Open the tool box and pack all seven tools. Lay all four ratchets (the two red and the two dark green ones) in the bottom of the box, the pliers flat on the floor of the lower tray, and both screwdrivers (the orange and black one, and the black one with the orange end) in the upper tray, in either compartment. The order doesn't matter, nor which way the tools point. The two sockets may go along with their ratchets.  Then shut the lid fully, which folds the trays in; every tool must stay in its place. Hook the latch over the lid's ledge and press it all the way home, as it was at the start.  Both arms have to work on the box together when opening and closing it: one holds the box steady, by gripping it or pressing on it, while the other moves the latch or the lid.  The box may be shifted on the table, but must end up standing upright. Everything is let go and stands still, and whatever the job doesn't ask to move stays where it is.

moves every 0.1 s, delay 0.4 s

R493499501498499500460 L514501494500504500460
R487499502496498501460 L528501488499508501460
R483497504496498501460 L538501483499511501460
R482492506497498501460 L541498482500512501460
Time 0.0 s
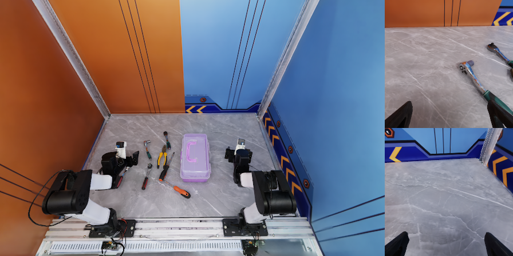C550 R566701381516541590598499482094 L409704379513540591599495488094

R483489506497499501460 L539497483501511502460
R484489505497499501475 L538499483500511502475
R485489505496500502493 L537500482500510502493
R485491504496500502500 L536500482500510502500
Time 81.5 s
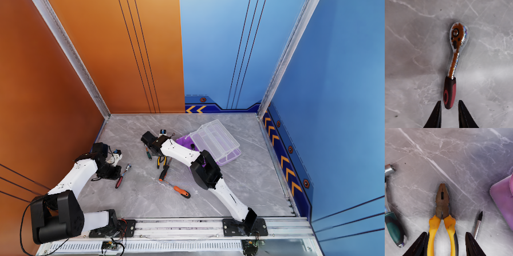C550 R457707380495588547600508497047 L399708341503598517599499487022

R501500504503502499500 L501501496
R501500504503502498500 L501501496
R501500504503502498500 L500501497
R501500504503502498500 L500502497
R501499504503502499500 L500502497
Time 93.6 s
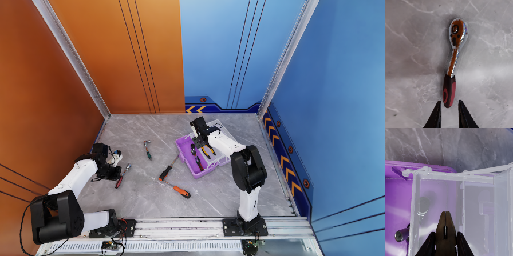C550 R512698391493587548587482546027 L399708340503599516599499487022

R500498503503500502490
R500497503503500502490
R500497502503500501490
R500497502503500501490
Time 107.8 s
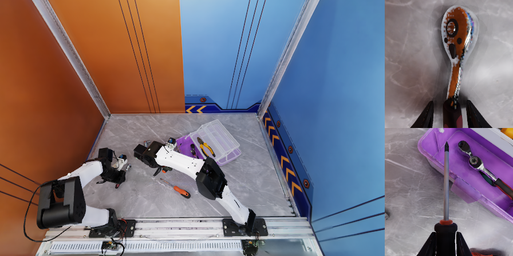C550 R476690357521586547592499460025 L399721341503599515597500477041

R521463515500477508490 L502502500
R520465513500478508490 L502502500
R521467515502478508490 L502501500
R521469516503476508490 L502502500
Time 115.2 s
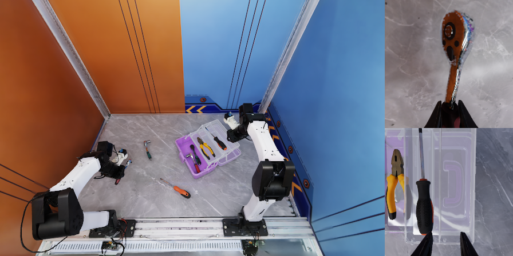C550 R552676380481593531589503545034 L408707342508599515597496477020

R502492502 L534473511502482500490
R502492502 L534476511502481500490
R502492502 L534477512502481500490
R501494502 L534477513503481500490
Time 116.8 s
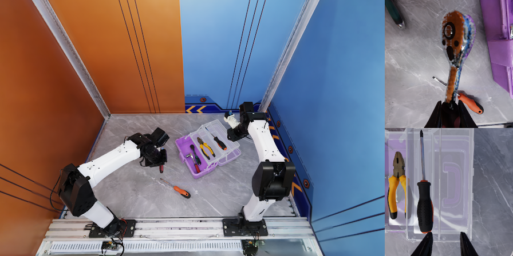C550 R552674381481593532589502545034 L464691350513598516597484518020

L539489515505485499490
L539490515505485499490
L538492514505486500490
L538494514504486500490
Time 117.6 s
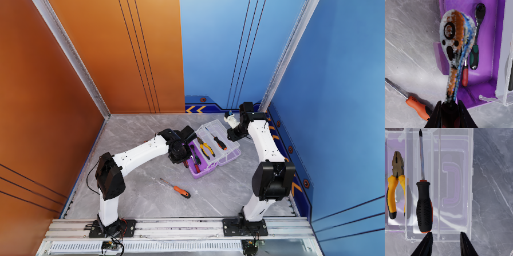C550 R552674381482593533589502545034 L494691356515597519590479537020

L505521507498493506490
L502519505497494505490
L503511505499495503490
L501511504498493503490
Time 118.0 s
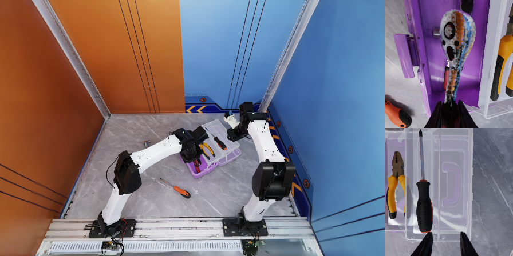C550 R552674381482593533589502545034 L503698360513598517588481544020

L500509503498492503490
L500508504499491503490
L499504502500493503490
L497503502500493503490
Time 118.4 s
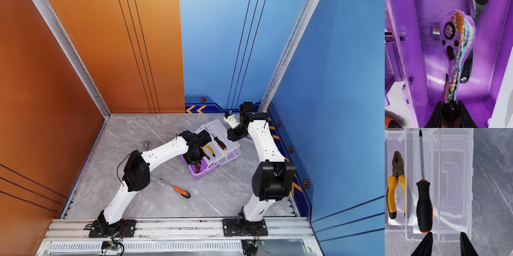C550 R552674381482593532589502545034 L504707360508599512587488548020

L497500502500493502490
L498500503500493502490
L498502503500493502490
L497504503500493503490
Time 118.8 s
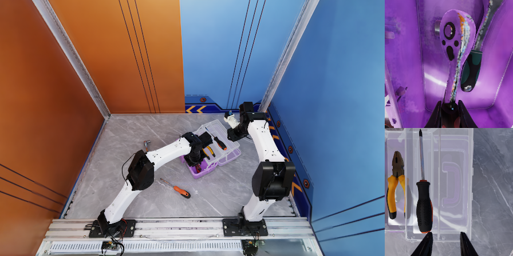C550 R552674381482593532589502545034 L504711360505599509584491553020

L496507502499493504490
L496508502499494504490
L495508501499495504490
L494508500499496504490
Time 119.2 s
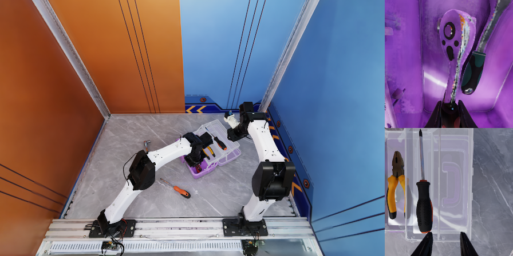C550 R552674381482593532589502545034 L505712360505600508582491557020

L494508500499497504490
L494508500499497504490
L494508500499497504490
L494508500499497504490
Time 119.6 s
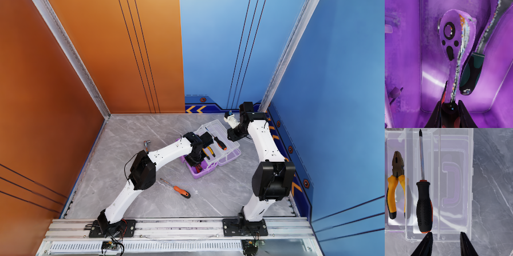C550 R552674381482593532589502545034 L505712360505600508580491559020

L494508500499497504490
L494508500499498504490
L494508500499498504490
L494508500499499504490
L494507500499499504490
L493500507500499503490
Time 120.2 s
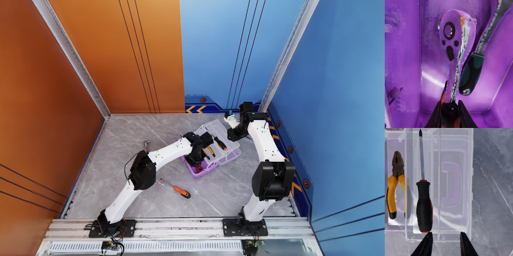C550 R552674381482593532589502545034 L506712360505600508579491560020

L491493515500500503490
L487494521501502501490
L483496524502503499490
L483495521503504498490
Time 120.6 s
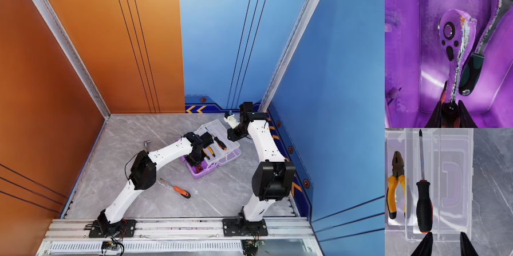C550 R552674381482593532589502545034 L506712360505600508579491560020

L489491517504505497490
L498484514506505495490
L500483510505505495490
L500485509505504496490
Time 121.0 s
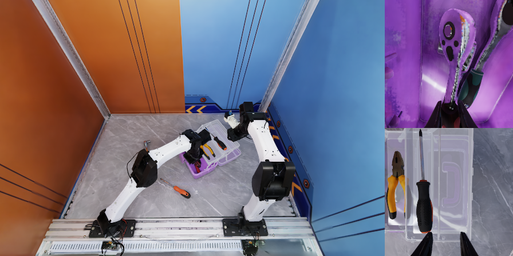C550 R552674381482593532589502545034 L500716366502600505579495562020

L499486510504503496490
L498488511505503496490
L498489511505502497490
L498489510505502497490
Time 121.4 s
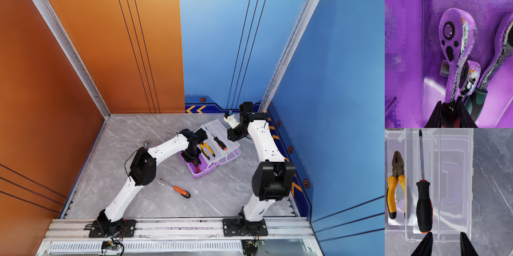C550 R552674381482593532589502545034 L499717369504600507580493559020

L498489510504501498490
L498489509504501498490
L498489509504501498490
L498489509505501499490
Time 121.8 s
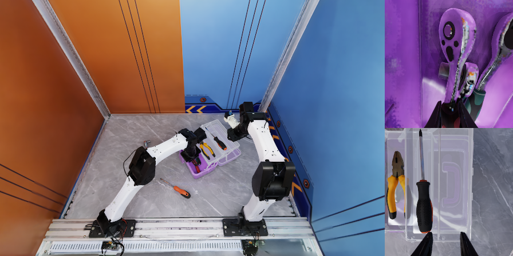C550 R552674381482593532589502545034 L499717369506600507581491558020

L498489509505501499490
L498489509505501499490
L498489509505501499490
L498489509505501499490
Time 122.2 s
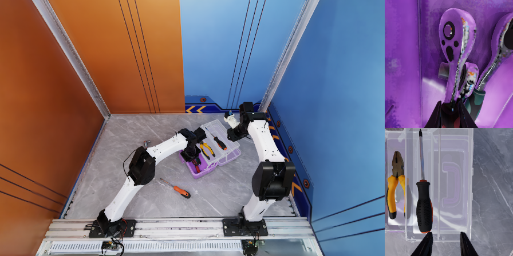C550 R552674381482593532589502545034 L499717369506600506581491558020

L498489509505501499490
L498490507504500499490
L498490505503500500490
L498490504
L497490503
L497490503
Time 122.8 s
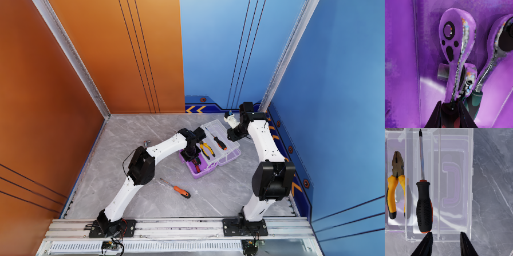C550 R552674381482593532589502545034 L499717371508599508582489557020

R500500500500500500508 L497490503502499500514
R500500500500500500508 L498490502502499500512
L498490502502499500510
L496491500
L496491499
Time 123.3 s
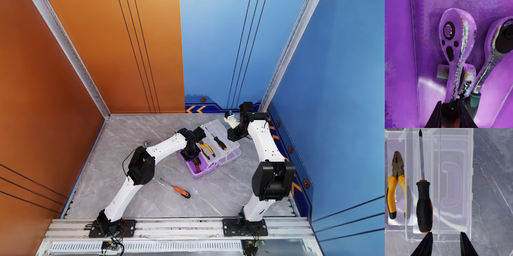C550 R552674381482593532589502545038 L499717371508599508582489557021

L496491498
L495476498503503501500
L494461498506507501500
L494455497506509501500
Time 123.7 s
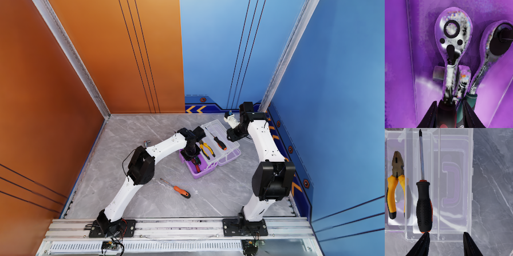C550 R552674381482593532589502545042 L500717372509599510581487557032

L493444496508508499500
L492440494509506499500
L492441494509505499500
L484445493508503500500
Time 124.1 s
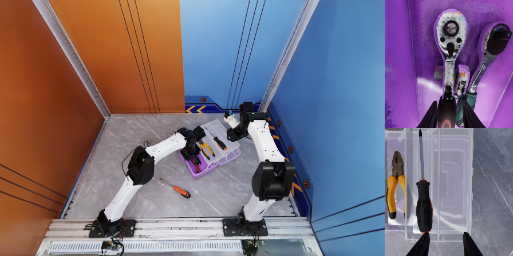C550 R552674381482593532589502545042 L499713372509599511584487553032

L477452492506502501500
L474459492505501502500
R489500491499497500500 L464472497503501503500
R477500481499495499500 L458484501501501504500
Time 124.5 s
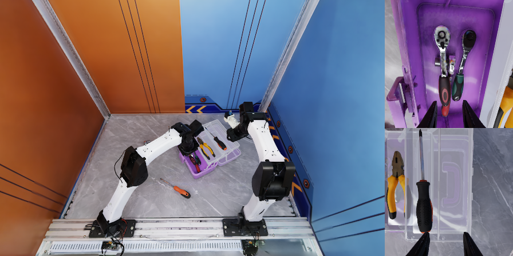C550 R552674381482593532589502545042 L497698373512597519586480547032

R469500473499493499500 L455493503500501505500
R468500466498493498500 L456496507500501505500
R471497466499494498500 L459496507501502504500
R474499467499495497500 L461494506501503504500
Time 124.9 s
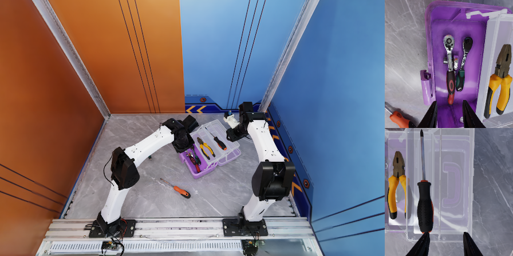C550 R549674380481593532588502548042 L487690371511597521586480547032

R474504465498495497500 L461496506502503504500
R475507464498496497500 L461498507502504504500
R476507466498496497500 L462500506501504504500
R476508468499497497500 L463503507501503504500
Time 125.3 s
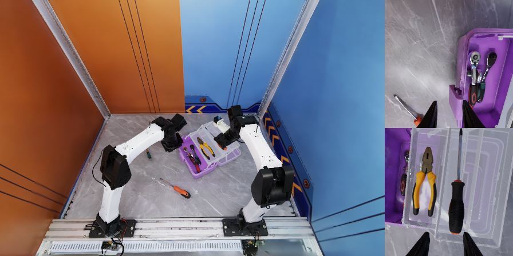C550 R536674371478593529582502557042 L472693374505598518586487549032

R476509470499497497500 L463506507501503504500
R477511471499497497500 L465507506501503504500
R477512472500497498500 L465508508502503503500
R477513473501497498500 L465509509502504503500
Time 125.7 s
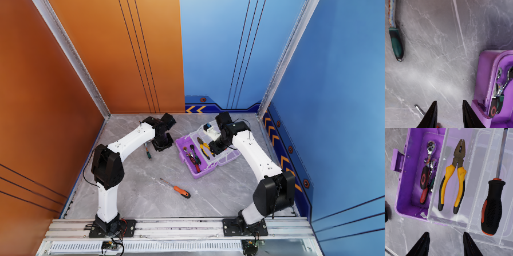C550 R526677361478594524576502565042 L459696376501599516587492548032

R477514474501497498500 L466509508502504504500
R477515475501497498500 L466510509502504504500
R477516477501497499500 L467510509502503504500
R479517477501497499500 L467511509502503504500
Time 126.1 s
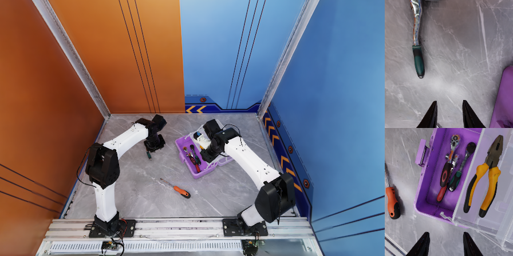C550 R515681351478596520571502571042 L446703377497599513588496548032

R478519478501497499500 L478504507502503503500
R478521479501498499500 L491499505502503502500
R478523480501498499500 L500495503502503502500
R479527481501498498500 L503495501502502502500
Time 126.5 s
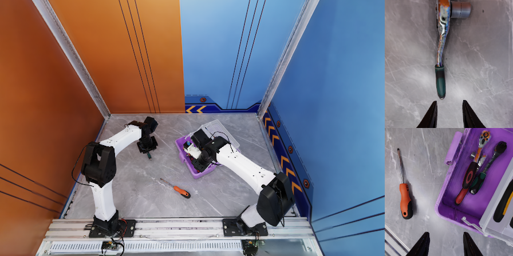C550 R505686342478596517564502577042 L434709379494599511588499548032

R479530482500498498500 L502495500
R481530483500498498500 L502495500
R488522490 L503495499
R490519493501500499500 L503495498
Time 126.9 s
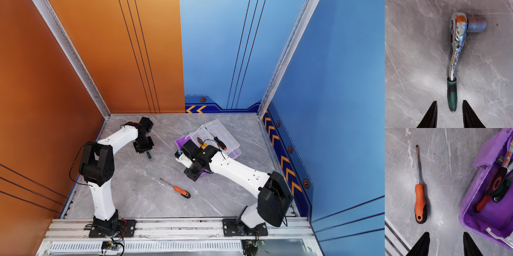C550 R496692334476596515558502581042 L430710381494599513588500547032

R492517494 L503495498
R494519493501500498500 L503495498
R496518492 L503495498
R498516494500500497500 L503495498
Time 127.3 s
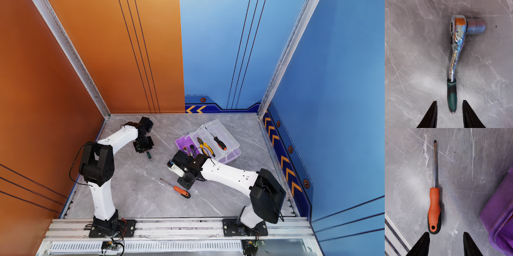C550 R489698328476596513554503584042 L430710381493599513588500547032

R499514496 L503495498
R501513497 L502495498
R501512497 L501495499
R502512497501501498500 L500496499
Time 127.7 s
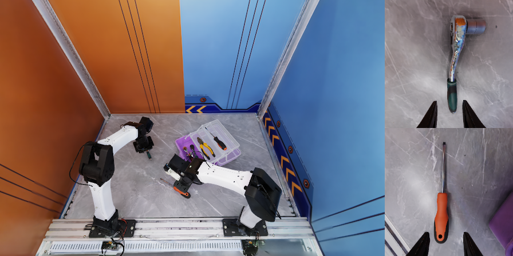C550 R486701326475596512552503585042 L430710381493599513589500546032

R502512497 L500497500
R505511498 L500497501
R506510499500501497500 L500498500
R508509500500501497500 L501498501
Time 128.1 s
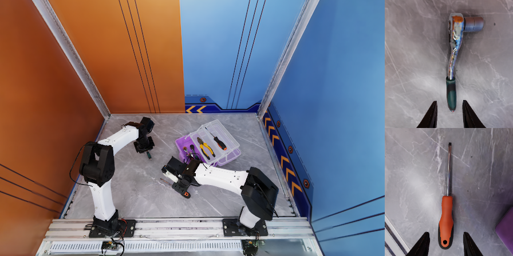C550 R483703325475596512552503586042 L431709381492599513589501546032

R508509500500501497500 L501498501
R508508500500501497500 L501498501
R508508500500501497500 L501498501
R508508500500501497500 L501498501
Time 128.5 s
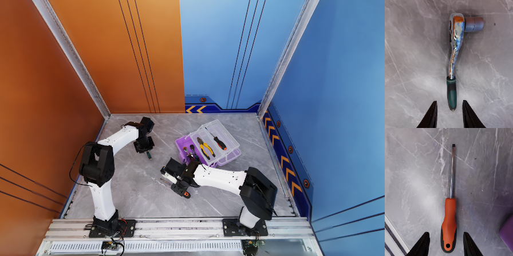C550 R483704324475596512551503586042 L431709381492599513589501546032

R508508500501501497500 L501498501
R508508500501501497500 L500498501
R507507500500501497500 L500498501
R506505501 L500498501
R506505501 L500498501
R505504501 L500498501
R505504500 L500498501
R505504500 L500498501
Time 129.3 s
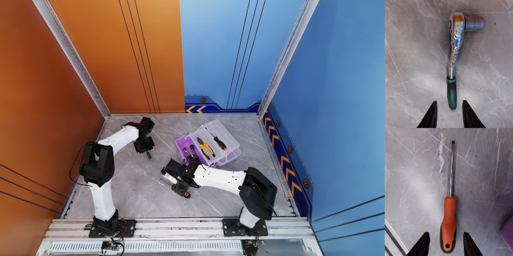C550 R483705324476596512551502586042 L431709380492599513589501546032

R505504500 L500498501
R505504500
R505504500
R505504500
R505504500
R503503500
R502501500
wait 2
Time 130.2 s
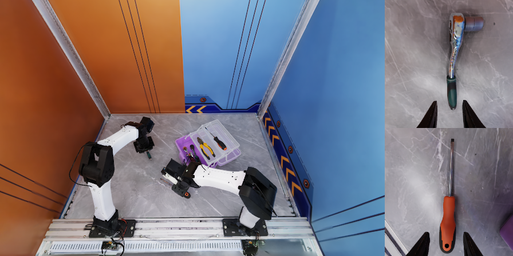C550 R484706324477597512551502586042 L431709380492599513589501546032

hold
hold
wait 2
R499512501500501500500 L501511502500499499506
R499521502500502500500 L501520503500497499506
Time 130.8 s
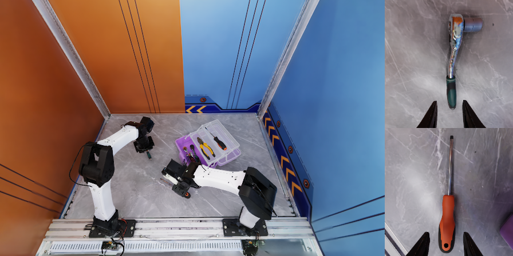C550 R484706324477597512551501586042 L431709381492599514589501546032

R498524503 L501523503500497499500
R495521505 L501530501498497500500
R491515506502502503500 L500534498497498500500
R490512506502502503500 L499535497496498501500
R492508505502501503500 L498533495495499501500
R493506505 L498530496495499501500
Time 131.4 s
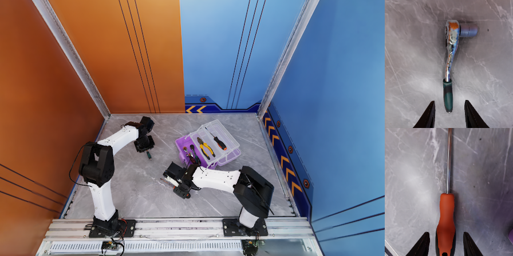C550 R486713323480597511552501585042 L431709383493598517588498547037

R493505504 L498529496496499501500
R493507504 L498530495496500501500
R494509504 L498531494495500501500
R495509503 L497532495495500501500
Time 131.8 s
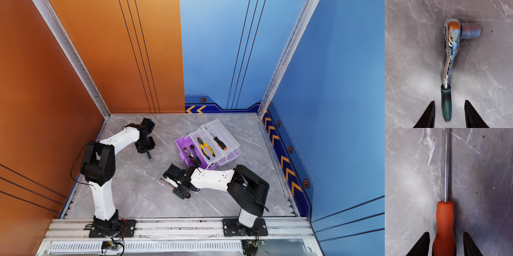C550 R484717324479597512553501585042 L432713384493598517588498548037

R495507503 L497530495495499501500
R496504502 L497527494495499501500
R496501503 L497525493495499501500
R497501502 L497523492495500501500
